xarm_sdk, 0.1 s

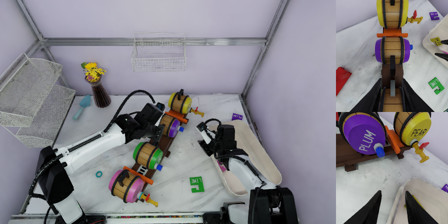R 336 -233 118, 70 34 -63, 59 -77 23, 45. L 339 -12 198, 53 -28 -80, -47 -88 0, 41. Camera -126 -55 884, 64 -1 -77, -2 -100 0
right.set_servo_cartesian([336.5, -233.1, 117.6, 159.7, -47.5, 52.6])
right.set_gripper_position(401)
left.set_servo_cartesian([339.2, -12.4, 198.3, -179.8, -37.0, -28.4])
left.set_gripper_position(360)

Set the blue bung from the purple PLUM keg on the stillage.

right.set_servo_cartesian([362.2, -197.0, 123.6, 156.8, -54.0, 69.8])
right.set_gripper_position(405)
left.set_servo_cartesian([339.2, -12.5, 195.3, -179.7, -36.7, -28.4])
left.set_gripper_position(356)
